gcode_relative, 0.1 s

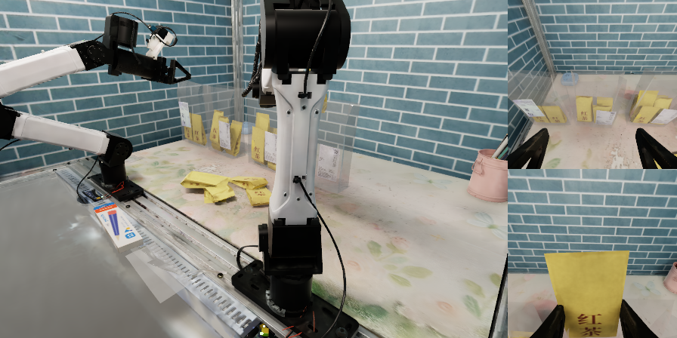R 402 -66 271, 100 0 -9, 0 -100 4, 53. L 235 301 292, 96 1 -27, 1 -100 0, 89. Camera -292 -502 377, 67 63 -39, 68 -73 0

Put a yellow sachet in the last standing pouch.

T1 G91 G1 X0.0 Y0.0 Z0.0 A0.0 B0.0 C0.0 S38.8
T2 G91 G1 X0.0 Y0.0 Z0.0 A0.0 B0.0 C0.0 S88.6
